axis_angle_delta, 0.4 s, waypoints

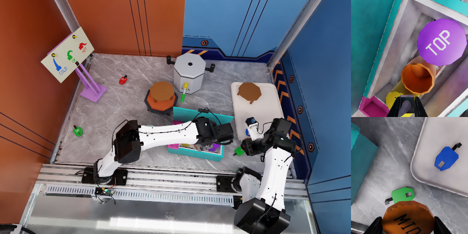R 162 -339 111, 36 9 -93, 34 -94 4, 57. L 180 -119 117, 39 -5 -92, -88 -33 -35, 17. Camera -141 -9 913, 46 1 -89, 6 -100 2

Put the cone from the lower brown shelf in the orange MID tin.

right position: 0.0 0.0 0.0; gripper: 5.4
left position: -0.4 0.2 -0.8; rotation: 0.66 0.72 -0.20 2.7; gripper: 1.4
